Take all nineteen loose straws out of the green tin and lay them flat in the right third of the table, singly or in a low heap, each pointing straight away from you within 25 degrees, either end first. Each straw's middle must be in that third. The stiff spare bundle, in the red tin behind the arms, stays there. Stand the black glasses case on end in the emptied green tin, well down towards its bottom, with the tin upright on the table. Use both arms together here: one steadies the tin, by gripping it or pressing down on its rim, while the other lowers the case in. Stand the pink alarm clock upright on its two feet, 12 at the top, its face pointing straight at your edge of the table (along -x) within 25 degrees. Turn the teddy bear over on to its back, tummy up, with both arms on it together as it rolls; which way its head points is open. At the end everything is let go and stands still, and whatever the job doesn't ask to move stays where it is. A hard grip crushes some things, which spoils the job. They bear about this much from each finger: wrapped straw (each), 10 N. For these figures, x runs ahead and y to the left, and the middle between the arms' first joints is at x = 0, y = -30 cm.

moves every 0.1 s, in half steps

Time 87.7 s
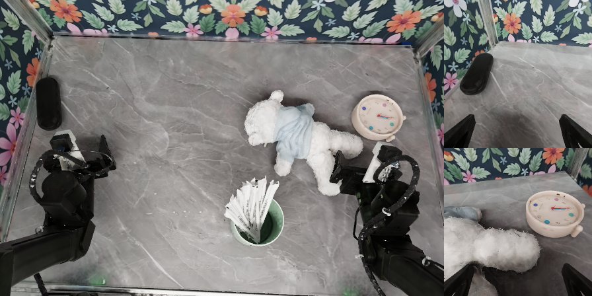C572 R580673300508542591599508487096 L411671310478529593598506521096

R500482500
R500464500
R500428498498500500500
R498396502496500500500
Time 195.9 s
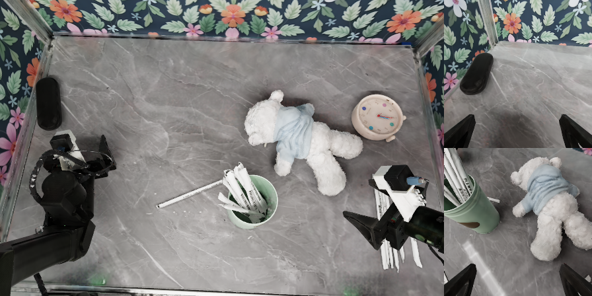C572 R561646269438563547568514572092 L411671310478529593598506521096

R352442471552442535505
R359446479554446533500
R361454491541464526500
R364458505529482519500
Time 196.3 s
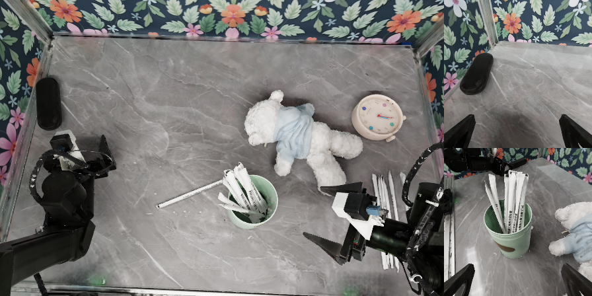C572 R537644262418545535542506591094 L411671310478529593598506521096

R377466522521496513500
R398478543514510509500
R433484555512520507500
R457486556510522505500
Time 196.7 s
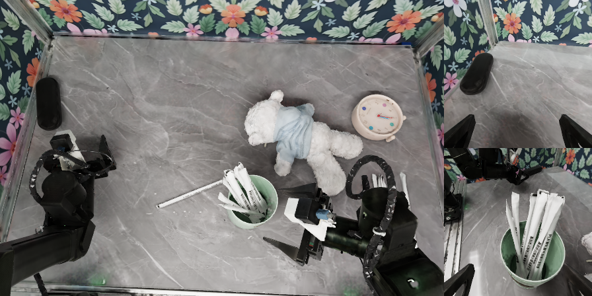C572 R520645262415543531536505593094 L411671310478529593598506521096

R482478547512520505500
R494474536512514505500
R497474524512510505500
R497478516510506505500
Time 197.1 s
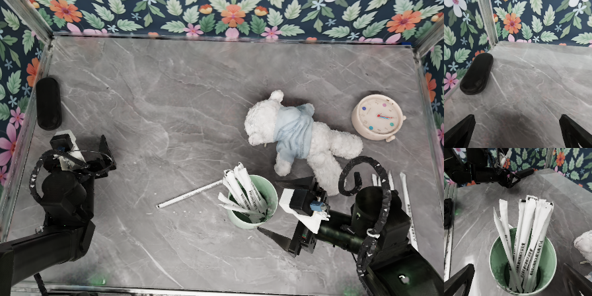C572 R519644266417541536541504591094 L411671310478529593598506521096

R497480514510504504500
R497482512510504504500
R496484508508502502500
R498488506506502502500
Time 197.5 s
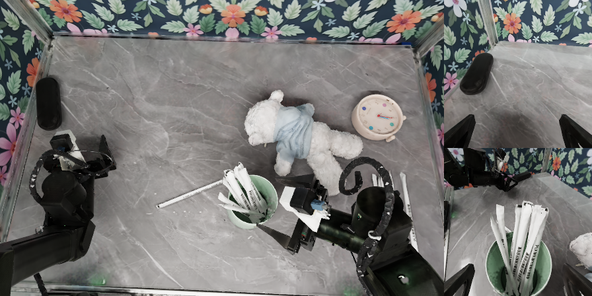C572 R519643267417540539543502590094 L411671310478529593598506521096

R500492502
R500494502
hold
hold
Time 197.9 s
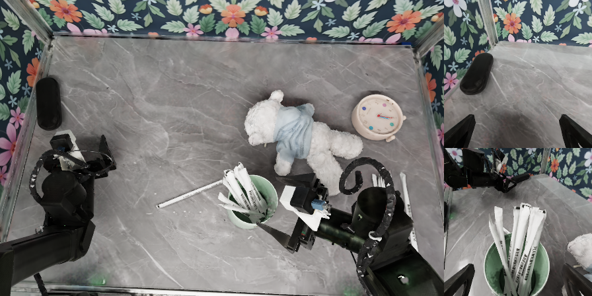C572 R519642268417539540543501590094 L411671310478529593598506521096

hold
R490504502
R480512505
R465524516
R453538524
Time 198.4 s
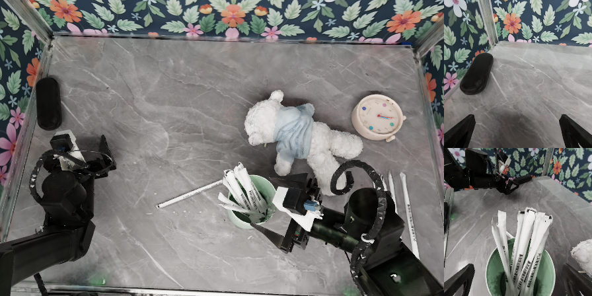C572 R515644268416538538542500591094 L411671310478529593598506521096

R453536530
R457522530
R462506532504506502500
R460498532504504502500
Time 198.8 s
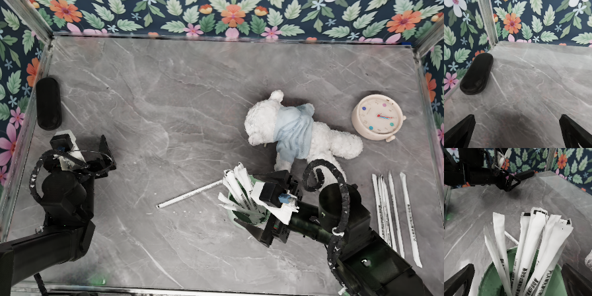C572 R507649271416541537541502591094 L411671310478529593598506521096

R458494534504504502500
R456486538504504504500
R460482536506504504500
R464484534506504504500
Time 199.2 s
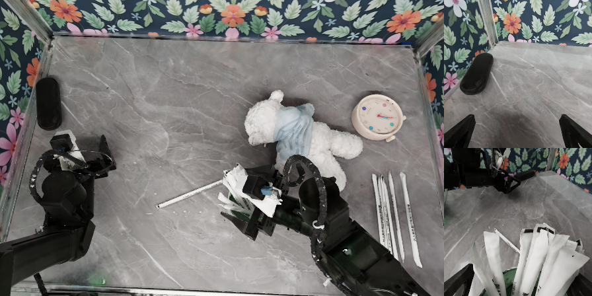C572 R501650274417541537542502591094 L411671310478529593598506521096

R471486527504504504500
R479488523
R487488519
R491488516
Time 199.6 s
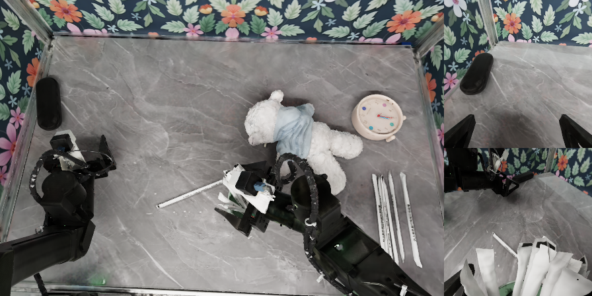C572 R499650276417540538543502590094 L411671310478529593598506521096

R493488512504502502495
R495488510502500502495
R495490510502500502494
R496490510502500502494
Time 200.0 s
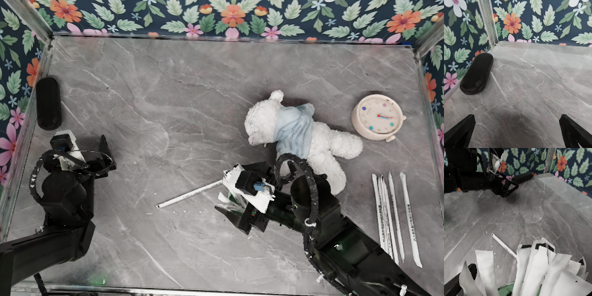C572 R499650276417540539543501590088 L411671310478529593598506521096

R496490510502500502494
R496490510502500502494
R498492508502500500494
R500496506502500500494
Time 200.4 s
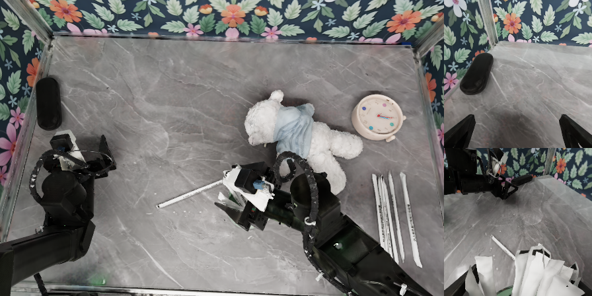C572 R498648277417539539543501590080 L411671310478529593598506521096

R502500502500500500494
R502504500500500500494
R502502498500500500494
R502502498500500500494
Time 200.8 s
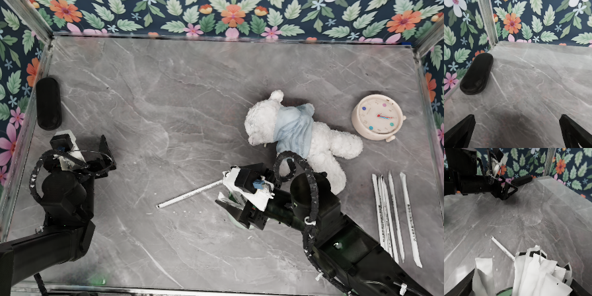C572 R498648277417539539543501590071 L411671310478529593598506521096

R502504498500500498494
R502504498500500498494
R502504498500500500494
R502502498500500500494
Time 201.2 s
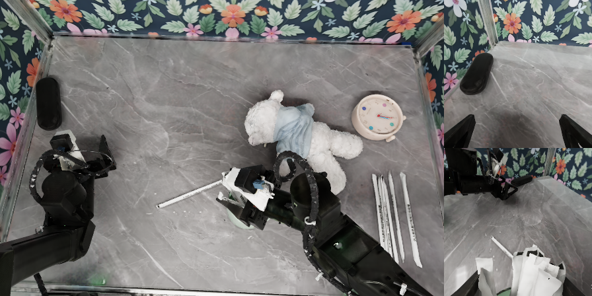C572 R498648277417538539543501590063 L411671310478529593598506521096

R502502498500500500494
R502504498498500500494
R502504498498500500494
R502504498498500500494
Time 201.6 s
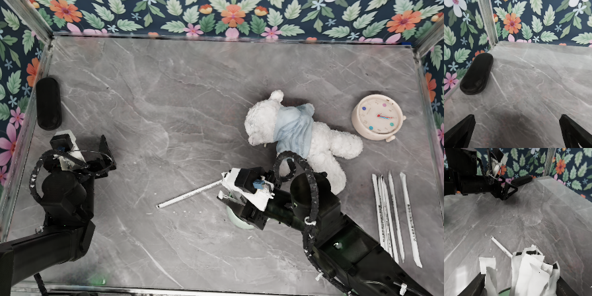C572 R498648277417538539543500590055 L411671310478529593598506521096

R502504498500500498494
R502504498500500498494
R502504498500500498494
R502502498498500500494
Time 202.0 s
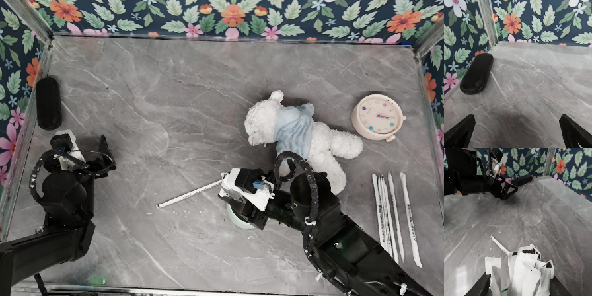C572 R498648277417539539543501590047 L411671310478529593598506521096

R502502498500500500494
R500500498500500500494
R500500500500500500494
R500496500500500500494
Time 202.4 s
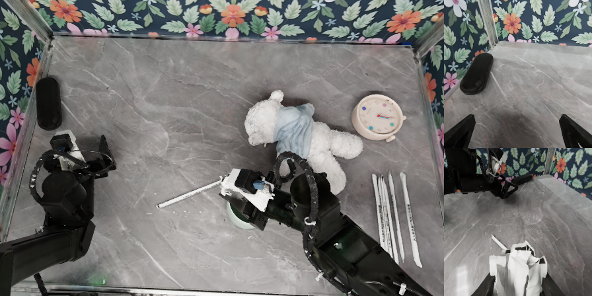C572 R498649276417539539543501590038 L411671310478529593598506521096

R500496500500500500494
R500496500500500500494
R500496500500500500494
R500496500500500500494
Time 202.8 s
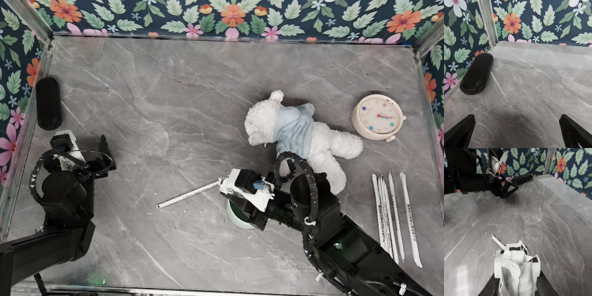C572 R498649276417539539543501590030 L411671310478529593598506521096

R498496500500500500494
R498496500500500500494
R498496502500500500494
R500496502500500500494
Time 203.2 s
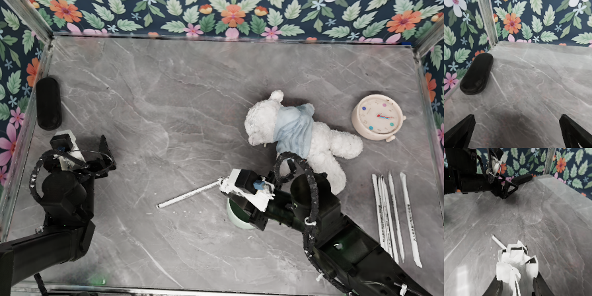C572 R498649276417539539543501590025 L411671310478529593598506521096

R500498502500500500494
R498498500500500500494
R498498502500500500495
R498500502500500500495
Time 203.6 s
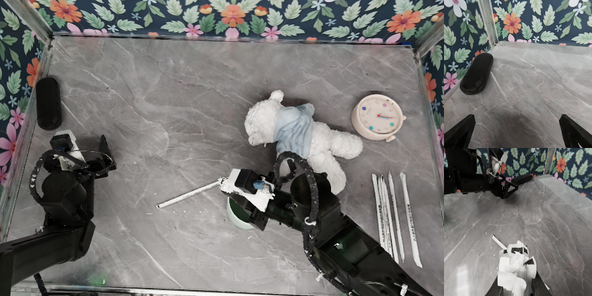C572 R498649276417539539543501590022 L411671310478529593598506521096

R500498502500500500507
hold
hold
hold
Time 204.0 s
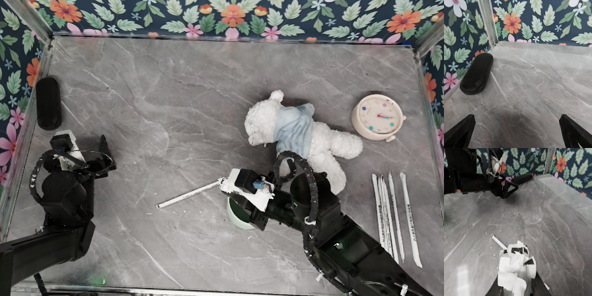C572 R498649276417540539543501590022 L411671310478529593598506521096

hold
R498498502
R498494502
R498492502
R498490500
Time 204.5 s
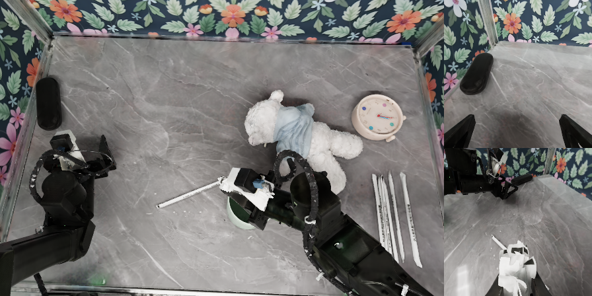C572 R498648277417540539543501590022 L411671310478529593598506521096

R498490500
R498490500
R498490500
R500492500
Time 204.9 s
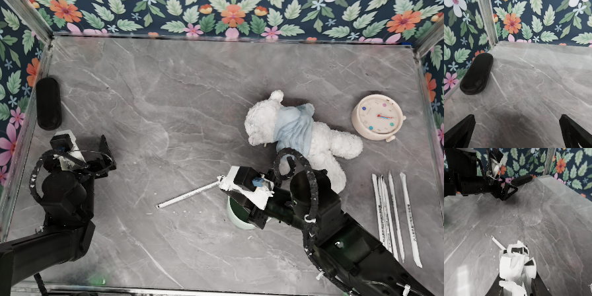C572 R498647277417540539543501590022 L411671310478529593598506521096

R500496498
R500496498
R500496498
R502496498
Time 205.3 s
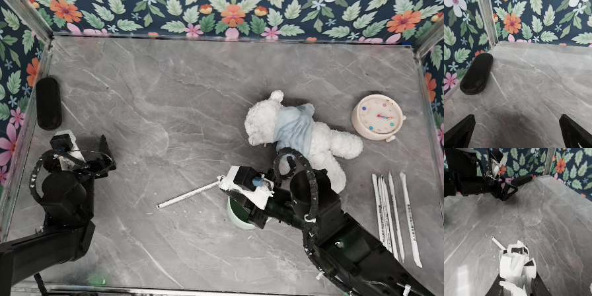C572 R498647277417540539543501590022 L411671310478529593598506521096

hold
hold
hold
hold
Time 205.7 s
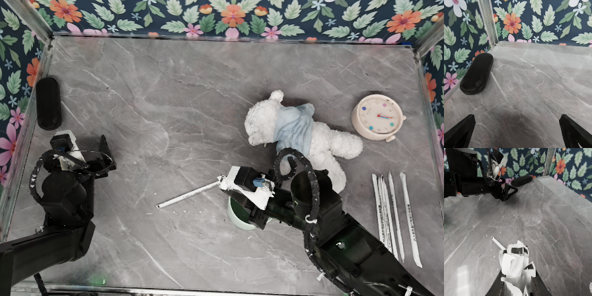C572 R498646277417539539543501590022 L411671310478529593598506521096

R500494502
R498486502
R494466502
R492446504
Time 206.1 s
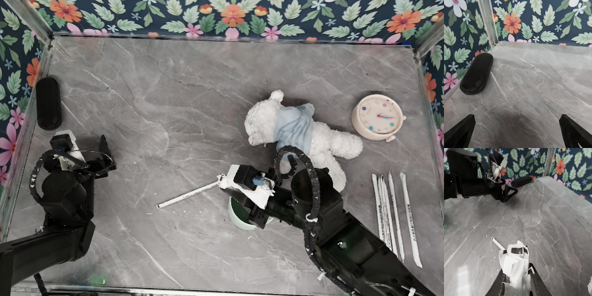C572 R498644277417539539543501590022 L411671310478529593598506521096

R490424506
R488416505
R488416503
R488422499496500496500
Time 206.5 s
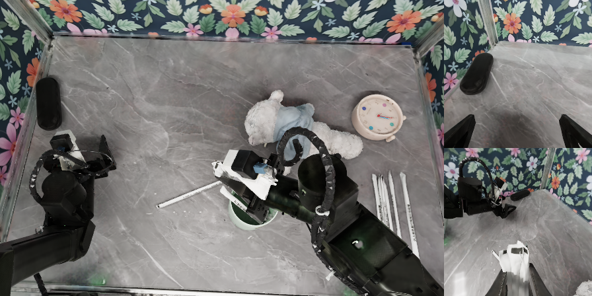C572 R496627279416536540543499590022 L411671310478529593598506521096

R488428497494502494500
R488432499492502494500
R486434501490502493500
R486440507490502493500
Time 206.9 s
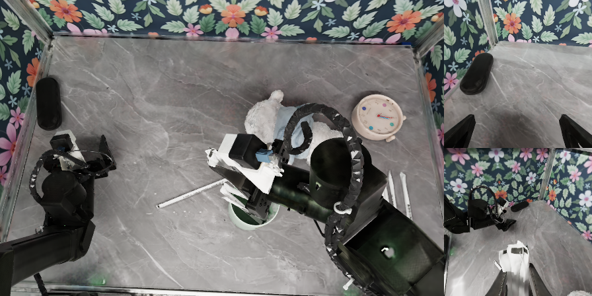C572 R494608279415533541542497591022 L411671310478529593598506521096

R482448509488502491500
R482454509486502491500
R482462507486502491500
R484470507486502491500
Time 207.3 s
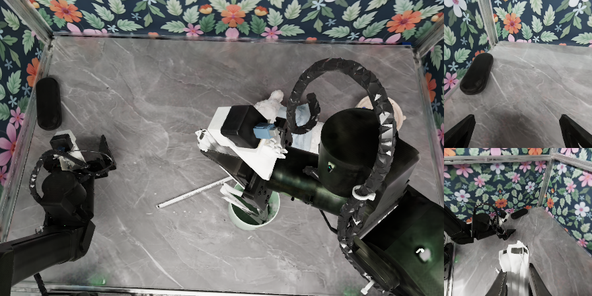C572 R492594280415533541542497591022 L411671310478529593598506521096

R488492505486502491500
R488508507486502491500
R490526506488502491500
R488530509490502493500
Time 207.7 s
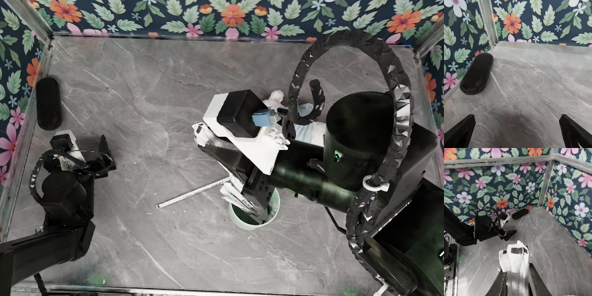C572 R492590280415535540542498591022 L411671310478529593598506521096

R488530509492502492500
R488524509494502494500
R488522509494502496500
R489520511496502496500
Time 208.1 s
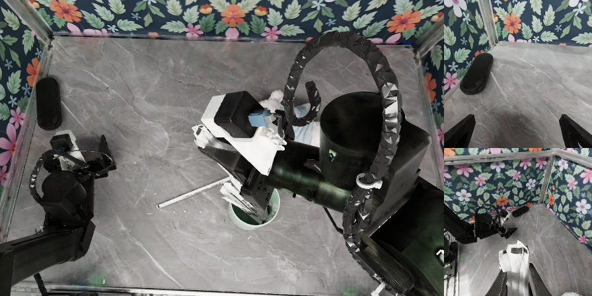C572 R491591280416538539542499591022 L411671310478529593598506521096

R490516508
R492510506
R498502502
hold
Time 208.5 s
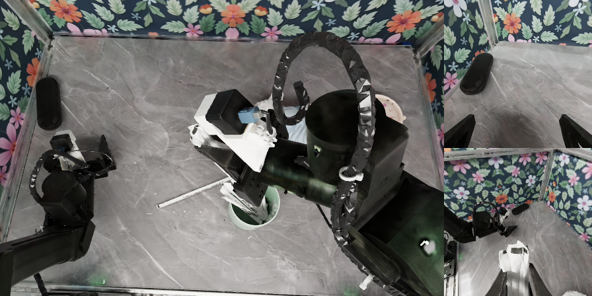C572 R490594281417540539543500590022 L411671310478529593598506521096

R500496500
R500496500
R500496500
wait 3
R512498499
R522496499
R552498497
R580500494500500500500
R617512484
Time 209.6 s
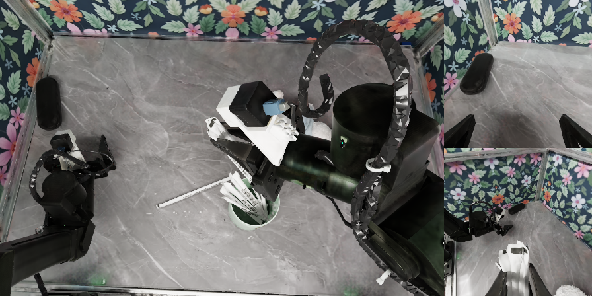C572 R498593283418538542546500589022 L411671310478529593598506521096

R637526473500498500500
R643550467
R638564463498490498500
R628580462496486498500
